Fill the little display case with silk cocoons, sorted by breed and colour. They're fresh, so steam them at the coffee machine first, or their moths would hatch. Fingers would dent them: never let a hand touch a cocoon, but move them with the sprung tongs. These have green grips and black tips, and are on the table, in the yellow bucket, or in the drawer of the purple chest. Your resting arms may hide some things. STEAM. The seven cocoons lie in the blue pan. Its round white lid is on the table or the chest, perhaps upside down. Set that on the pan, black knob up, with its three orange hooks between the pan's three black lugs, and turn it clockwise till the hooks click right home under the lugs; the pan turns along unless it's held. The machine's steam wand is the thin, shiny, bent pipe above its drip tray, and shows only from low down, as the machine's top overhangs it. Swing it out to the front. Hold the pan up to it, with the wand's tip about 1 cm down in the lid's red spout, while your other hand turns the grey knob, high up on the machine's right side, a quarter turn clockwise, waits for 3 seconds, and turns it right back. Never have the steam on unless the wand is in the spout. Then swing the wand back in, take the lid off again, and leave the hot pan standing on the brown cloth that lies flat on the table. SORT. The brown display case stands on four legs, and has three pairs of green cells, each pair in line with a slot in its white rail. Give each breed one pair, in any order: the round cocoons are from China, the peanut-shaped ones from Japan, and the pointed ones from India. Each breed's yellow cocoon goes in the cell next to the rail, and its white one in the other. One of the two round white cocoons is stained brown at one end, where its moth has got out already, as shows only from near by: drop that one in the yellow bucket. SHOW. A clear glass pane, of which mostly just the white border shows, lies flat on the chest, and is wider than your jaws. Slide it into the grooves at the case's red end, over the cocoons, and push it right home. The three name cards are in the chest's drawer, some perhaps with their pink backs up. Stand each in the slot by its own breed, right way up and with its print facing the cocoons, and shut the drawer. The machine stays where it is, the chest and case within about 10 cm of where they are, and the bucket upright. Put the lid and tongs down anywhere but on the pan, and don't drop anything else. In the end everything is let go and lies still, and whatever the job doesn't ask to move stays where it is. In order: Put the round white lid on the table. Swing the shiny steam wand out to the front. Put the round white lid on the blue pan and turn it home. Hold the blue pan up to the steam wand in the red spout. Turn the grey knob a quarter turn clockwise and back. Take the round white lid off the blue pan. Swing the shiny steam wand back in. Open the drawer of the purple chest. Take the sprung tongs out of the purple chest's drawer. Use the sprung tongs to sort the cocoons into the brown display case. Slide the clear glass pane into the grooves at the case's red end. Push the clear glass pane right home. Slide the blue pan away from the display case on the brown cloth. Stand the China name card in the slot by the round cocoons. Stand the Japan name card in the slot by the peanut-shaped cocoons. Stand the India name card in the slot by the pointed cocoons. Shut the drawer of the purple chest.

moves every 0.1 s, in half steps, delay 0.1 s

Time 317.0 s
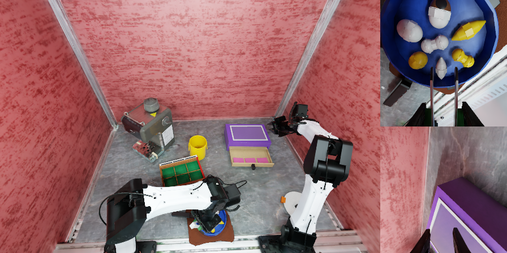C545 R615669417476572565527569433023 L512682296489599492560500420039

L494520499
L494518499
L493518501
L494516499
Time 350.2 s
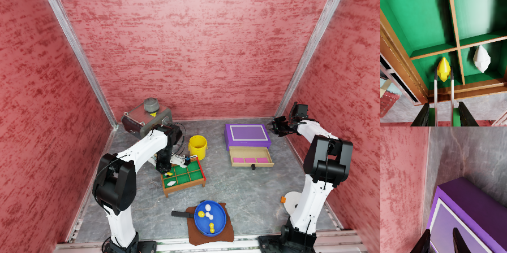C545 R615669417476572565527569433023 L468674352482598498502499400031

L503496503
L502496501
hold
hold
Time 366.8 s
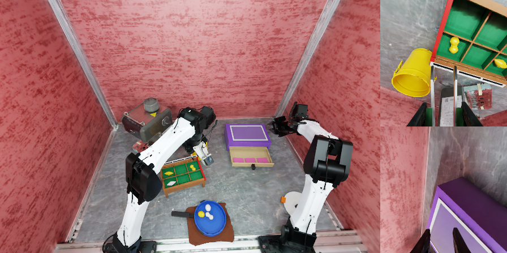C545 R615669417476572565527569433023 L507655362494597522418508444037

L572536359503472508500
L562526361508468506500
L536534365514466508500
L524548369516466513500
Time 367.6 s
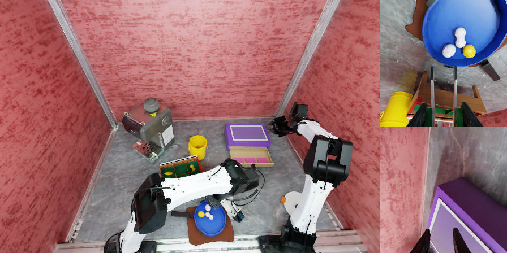C545 R615669417476572565527569433023 L522672313476594523425497434037

L483514469514494508500
L485504496511494505500
L487498505510496502500
L486498507509498504500
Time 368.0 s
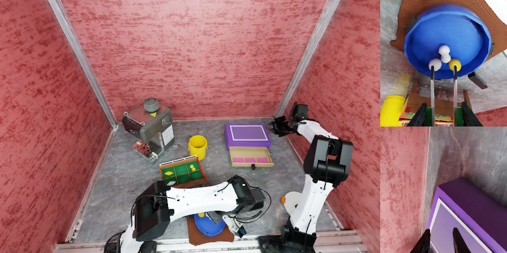C545 R615669417476572565527569433023 L522673309474593526427499432037

L485500504508498506500
L485500504507498505500
L488500503505500504500
L490500502
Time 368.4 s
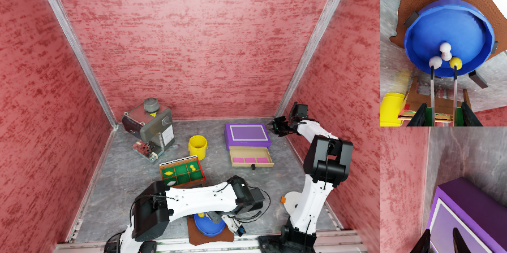C545 R615669417476572565527569433023 L520674309473592528427499431037

L496498500
hold
hold
hold
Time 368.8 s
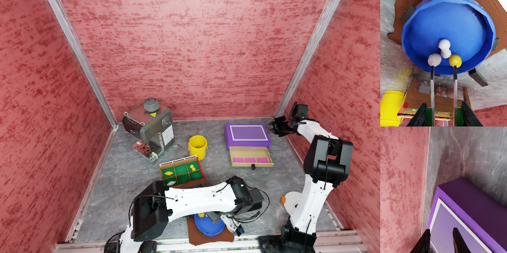C545 R615669417476572565527569433023 L520673310473592529427500431037

hold
L503518497502498501500
L506532496
L508534497
L510538498
L509538499
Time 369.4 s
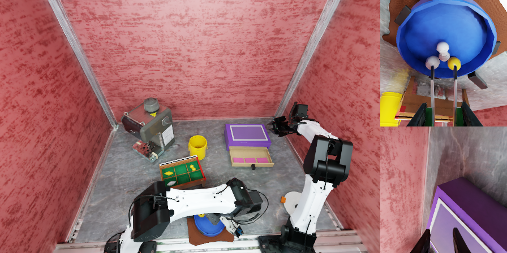C545 R615669417476572565527569433023 L519676309473592529428500431037

L507536499
L507534499
L507532499
L504534500
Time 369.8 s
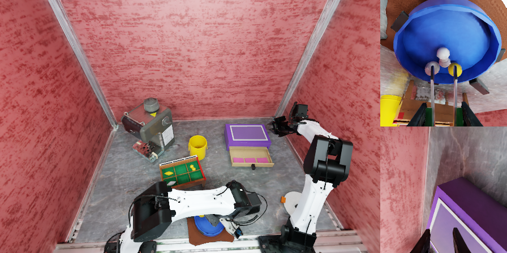C545 R615669417476572565527569433023 L519679309473592529428501430037

L504528500
L504528500500500504500
L503528499
L500528500
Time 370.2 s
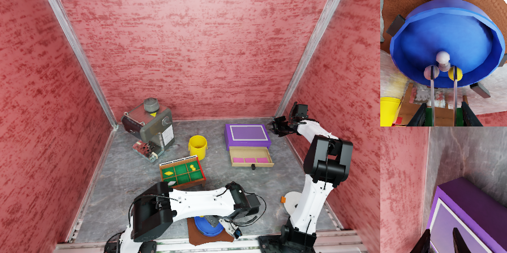C545 R615669417476572565527569433023 L519681309473592530428502430037

L500526500499500506500
L503522499
L503520499
L503522499
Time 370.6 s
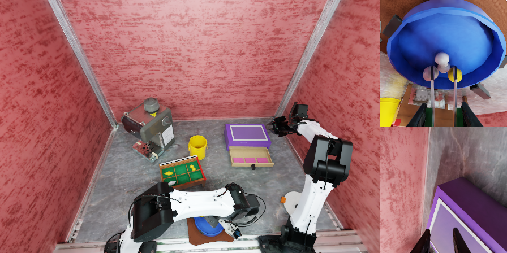C545 R615669417476572565527569433023 L519681309473591530428501430037

L503522499
L503520499
L503512499
L502504501
hold
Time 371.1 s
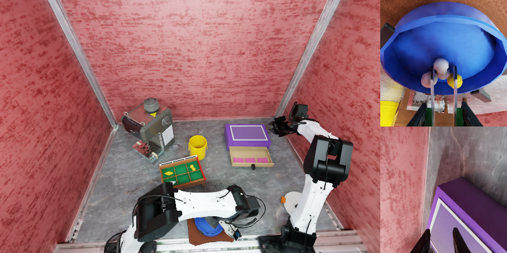C545 R615669417476572565527569433023 L519684309471591529428499430037

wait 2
L502498501500500500492
L502498501500500500492
L502498501500500500494
hold
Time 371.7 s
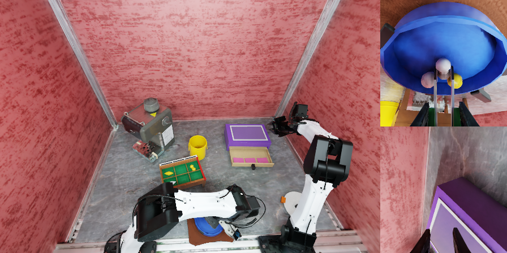C545 R615669417476572565527569433023 L519684309471591529428499430032

hold
hold
hold
hold
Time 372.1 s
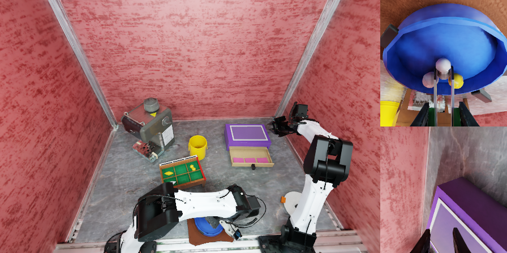C545 R615669417476572565527569433023 L519684309471591530428500430032

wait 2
L486472496498500506500
L476444494498500510500
L483422495499500508500
L488410497498500504500
L493418517500504500500
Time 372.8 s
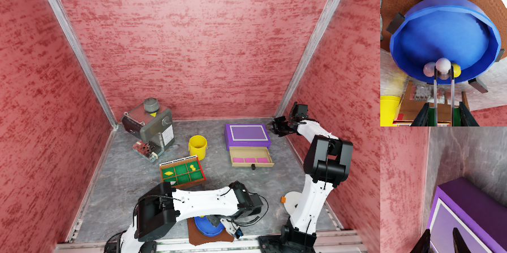C545 R615669417476572565527569433023 L520676309470591529428499430032

L493428536501510498500
L484434578503514497500
L475430620504516495500
L462424645507514494500
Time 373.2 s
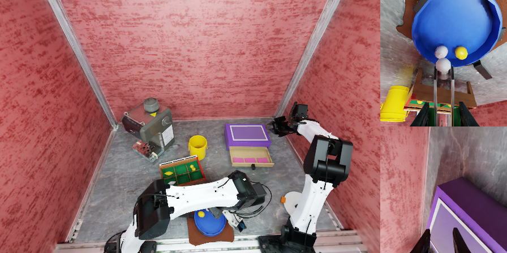C545 R615669417476572565527569433023 L520668318472591530426500433032

L457420647509514493500
L447438629505514498500
L442456614501512503500
L446480586497508503500
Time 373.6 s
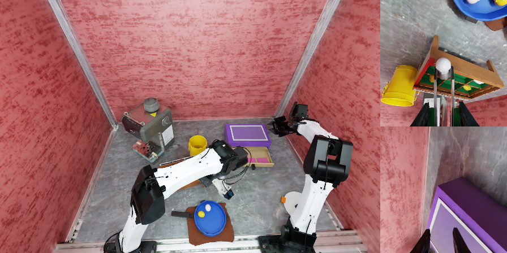C545 R615669417476572565527569433023 L512660341473591532426502433032

L455494565494504504500
L477504534495504502500
L496504515497506501500
L503502503
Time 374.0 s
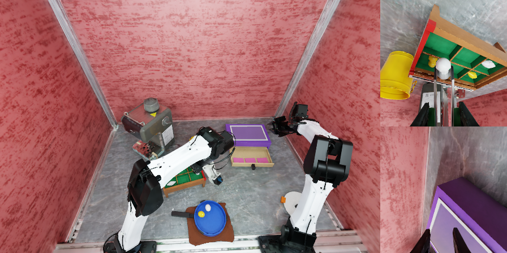C545 R615669417476572565527569433023 L506659349471591530426499432032

L506502502
L506502502
L506502502
L506502502
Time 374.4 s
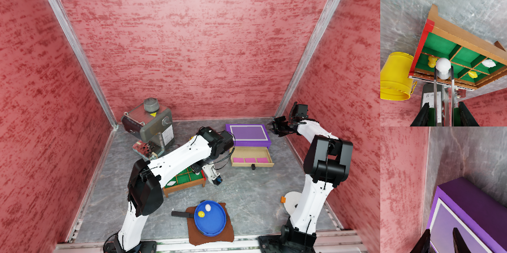C545 R615669417476572565527569433023 L506659349471591530425499433032

L506502502
L504502502
hold
hold
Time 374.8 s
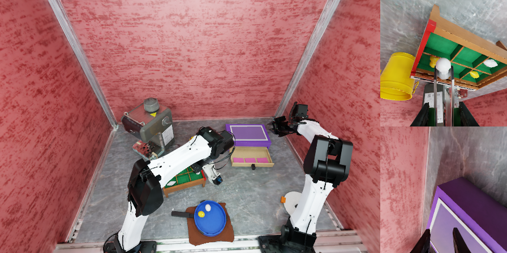C545 R615669417476572565527569433023 L506659350472591531425500434032

hold
hold
hold
L506524502502500496500
L510540507502500494500
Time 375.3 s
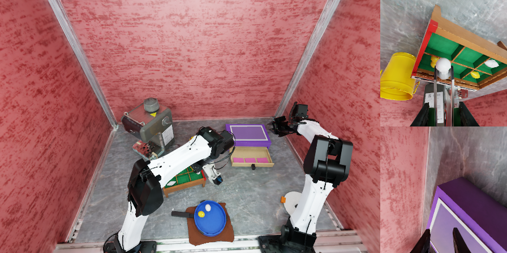C545 R615669417476572565527569433023 L506660350472591531425500434032

L514544508505500493500
L515532511507500490500
L511522509506500492500
L507516505505500493500
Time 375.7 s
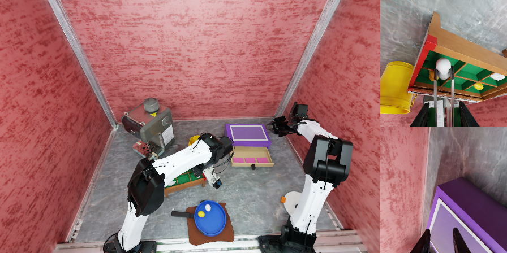C545 R615669417476572565527569433023 L507669350472591530425499434032

L505508504504500495500
L504500502504500495500
L500498500
L496500498501500498500
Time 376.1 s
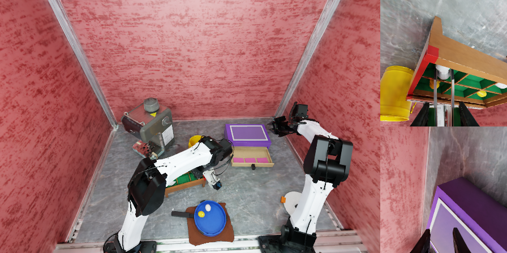C545 R615669417476572565527569433023 L507672350473591531425499434032

L495502496
L495498496
L495498496501500498500
L495496496
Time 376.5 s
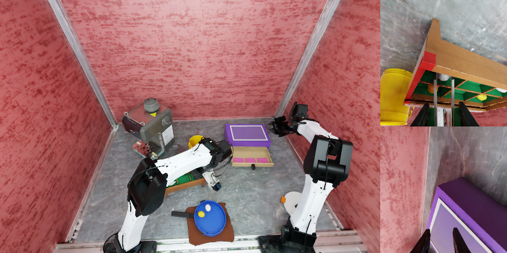C545 R615669417476572565527569433023 L507674350472591531425499434032

L495492496
L497492497
L497492497
L497492497
L497492497
L497494497
L497494497
L497494497
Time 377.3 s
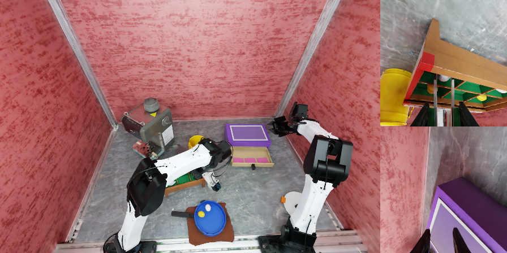C545 R615669417476572565527569433023 L506674350472591530425499434032

L498494499
L500494500
L499494502
L499494502
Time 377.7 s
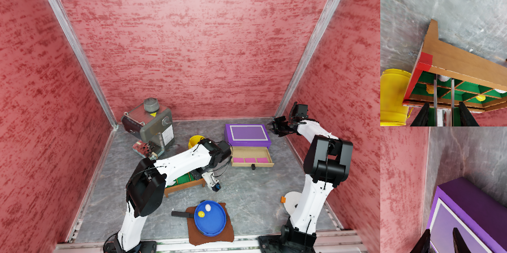C545 R615669417476572565527569433023 L506673349473591530425499434032

L499496502
L499496502
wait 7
L501498503502500501507
L501498503502500501507
hold
hold
hold
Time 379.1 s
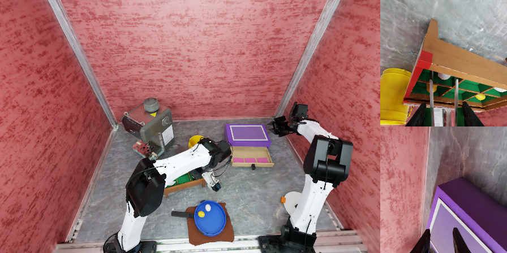C545 R615669417476572565527569433023 L506673349473591530425499434039

hold
hold
hold
L491468492496500505500
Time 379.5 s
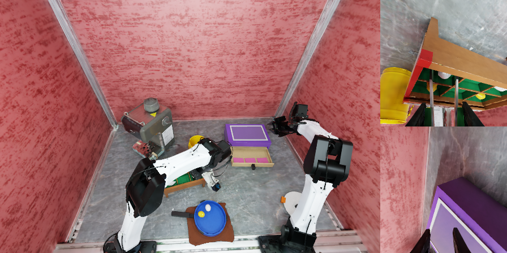C545 R615669417476572565527569433023 L506673350472591531425499434039

L479436482492500509500
L491414490496500505500
L502416496498500499500
L535452474495524491500
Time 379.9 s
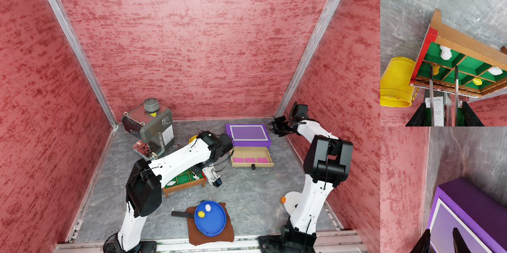C545 R615669417476572565527569433023 L507659350475591533425503434039

L565490450489546484500
L583540407480570485500
L601562382477586482500
L582580376475584487500
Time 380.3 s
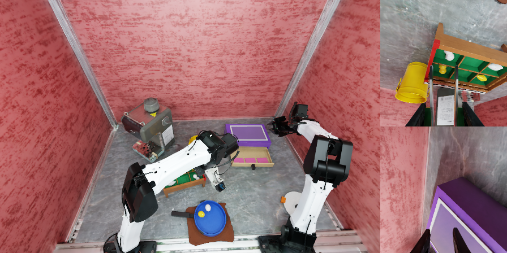C545 R615669417476572565527569433023 L515659339487594532410502457039

L563590383475576492500
L537580409479556498500
L519566430483540499500
L515536461489522495500
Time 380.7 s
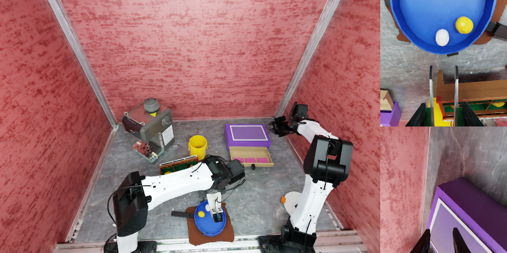C545 R615669417476572565527569433023 L519672322494597525401497488039

L514518478492512492500
L514510488495506491500
L511510490494504493500
L507512488493504495500
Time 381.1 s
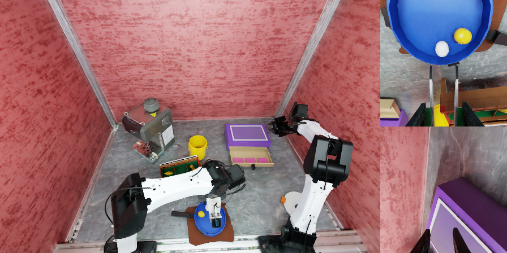C545 R615669417476572565527569433023 L520672321496597524400498492039

L507514488494504498500
L506512492
L504506495
L501504498
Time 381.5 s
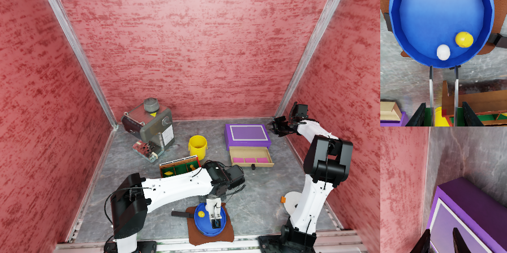C545 R615669417476572565527569433023 L521674320498597522400499493039

hold
hold
hold
hold
